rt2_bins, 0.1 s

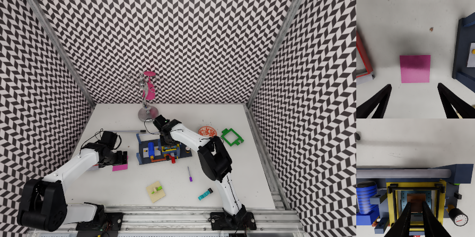R 376 -8 64, 29 5 -96, 16 -99 0, 23. L 266 274 61, 25 3 -97, 15 -99 0, 90. Camera -107 -60 880, 63 0 -77, 0 -100 -1

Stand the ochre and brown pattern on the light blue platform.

0 128 128 128 128 129 128 154 129 129 124 128 128 128 0
